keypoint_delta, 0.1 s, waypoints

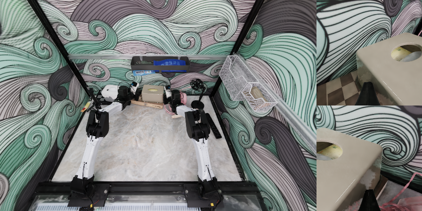R 53 697 708, -43 32 84, 90 2 44, 0. L -142 681 734, 66 22 72, 74 -2 -67, 0. Camera 799, 0 76 65, 100 0 0

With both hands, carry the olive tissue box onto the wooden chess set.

R515489495505496504505495503 L477503504494500505493499504
